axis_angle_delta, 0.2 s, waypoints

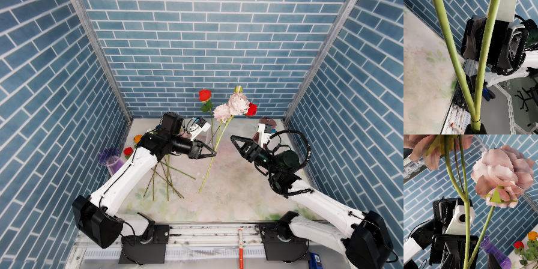R 243 -61 396, 45 83 33, 75 -15 -65, 29. L 206 21 358, -11 -95 -30, -68 -15 72, 4. Camera -145 73 876, 65 -2 -76, -1 -100 1

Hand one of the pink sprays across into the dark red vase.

right position: 1.2 1.0 1.8; rotation: 0.56 -0.22 -0.80 2.1; gripper: 2.8
left position: 0.1 0.0 -0.2; rotation: 0.78 0.33 0.53 0.4; gripper: 0.0
